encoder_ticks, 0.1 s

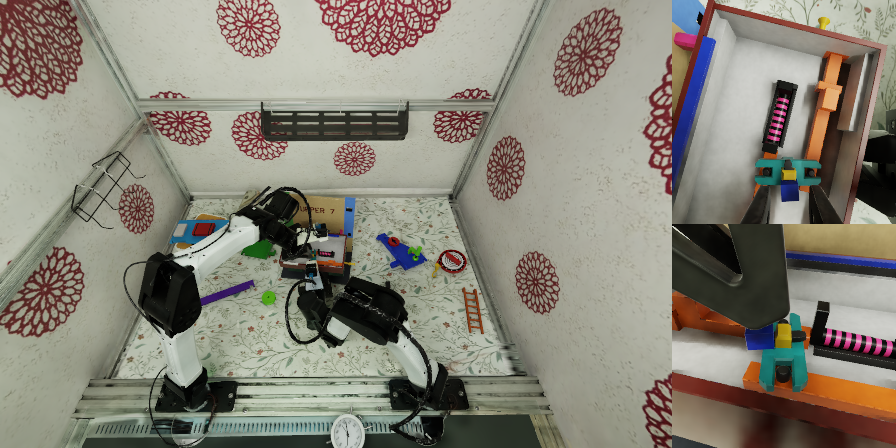R joints 59 126 46 67 55 7, 346 4 73, 99 7 -11, 8 -100 5, 12. L joints -30 110 94 -50 23 50, 363 21 154, 14 -51 -85, -99 -10 -10, 23. Camera -130 -64 879, 64 0 -77, -1 -100 0
2715,3486,2567,2806,2669,2127,12,1708,3304,3117,1479,2306,2617,23

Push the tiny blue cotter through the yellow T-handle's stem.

2715,3486,2567,2807,2669,2127,0,1720,3265,3137,1419,2309,2623,22
